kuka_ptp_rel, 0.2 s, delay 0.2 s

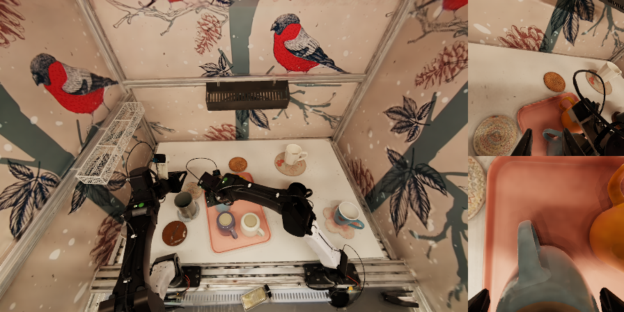R joints 61 134 119 -58 17 43, 301 126 77, 37 10 -92, 25 -97 0, 93. L joints 14 54 46 -21 39 -5, 314 270 254, 80 -44 -41, -29 -88 38, 26. Camera -124 59 873, 65 0 -76, -2 -100 -2

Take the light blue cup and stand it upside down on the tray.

R: PTP_REL {A1 -0.26, A2 -6.85, A3 -2.48, A4 -3.97, A5 0.03, A6 -0.42}
L: GRIP(27.8)
